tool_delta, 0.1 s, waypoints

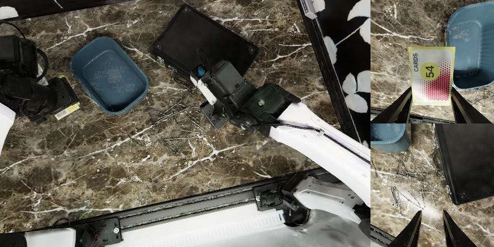R 76 620 171, -26 93 27, 76 2 65, 40. L -315 599 171, -5 98 18, 86 -5 52, 65. Camera 747, 1 98 19, 100 -1 0

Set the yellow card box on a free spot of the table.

R551482521503505502501 L537489527496506502493
